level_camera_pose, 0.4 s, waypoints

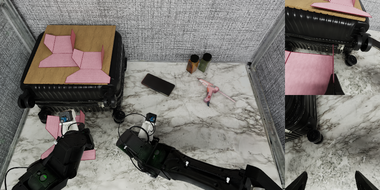R -29 741 280, -19 72 67, 92 37 -14, 80. L -221 651 281, -5 48 87, 99 -11 12, 0. Camera 862, -1 85 53, 100 1 0
R493685320481572567592537486080 L445663320495548587599489512000

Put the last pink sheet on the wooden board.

L433643343506554584599489501000
